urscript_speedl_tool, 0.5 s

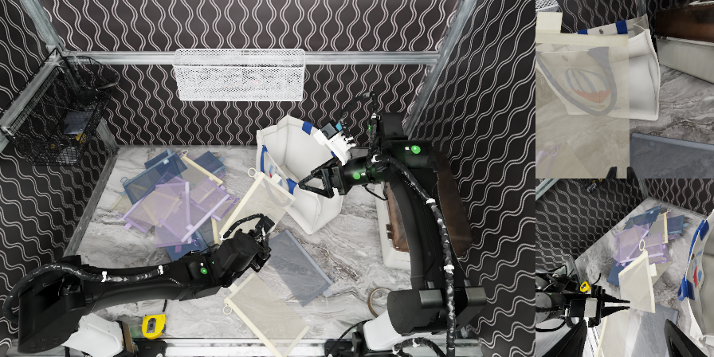R 100 531 429, -82 52 24, 49 43 76, 71. L -6 720 389, 48 44 76, 76 22 -61, 10. Camera 885, 0 78 63, 100 0 0

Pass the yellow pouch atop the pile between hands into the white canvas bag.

speedl(in_tool([0.000, 0.000, 0.000, 0.00, 0.00, 0.00]), a=5) # right
rq_move(64) # right
speedl(in_tool([0.006, 0.027, 0.001, 0.00, 0.08, 0.02]), a=5) # left
rq_move(255) # left
